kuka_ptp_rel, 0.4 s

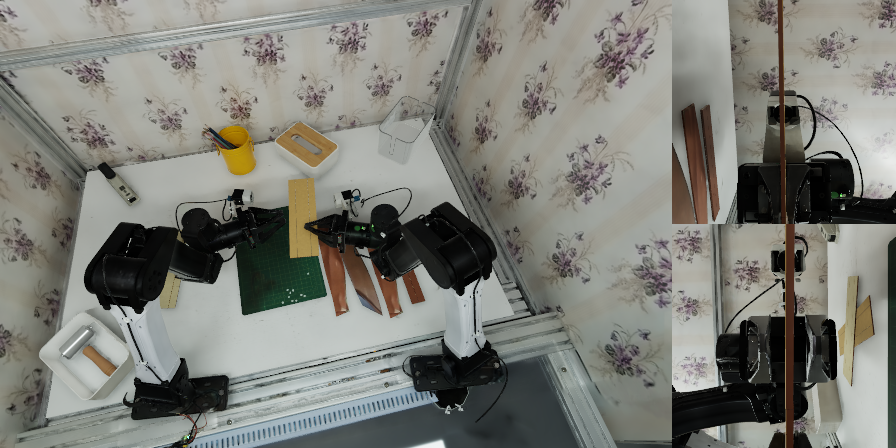R joints 25 118 39 77 -50 91, 332 -3 137, 25 97 -2, -2 -1 -100, 2. L joints -12 118 40 78 61 -90, 366 71 136, 28 -96 -1, 1 0 100, 28. Camera -96 -36 877, 50 -3 -86, -9 -100 -1

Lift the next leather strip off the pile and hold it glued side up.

R: GRIP(0.0)
L: PTP_REL {A1 -0.03, A2 5.39, A3 0.24, A4 5.12, A5 0.04, A6 0.09}
L: GRIP(27.9)
